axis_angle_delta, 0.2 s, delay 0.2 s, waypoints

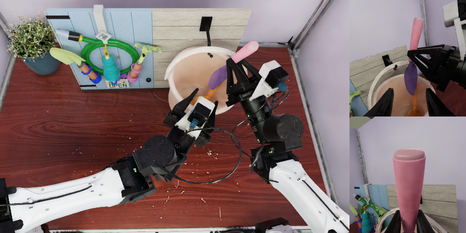R 374 -184 371, 85 40 33, 46 -88 -12, 19. L 287 -108 345, 84 -53 10, -50 -84 -19, 46. Camera -7 -7 861, 44 -6 -90, -2 -100 5

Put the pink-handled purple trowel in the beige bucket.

right position: -0.2 -0.1 -3.8; rotation: 0.30 -0.95 -0.12 1.7; gripper: 0.0
left position: 0.1 -0.1 0.0; rotation: 0.10 -0.73 -0.67 0.2; gripper: 4.7
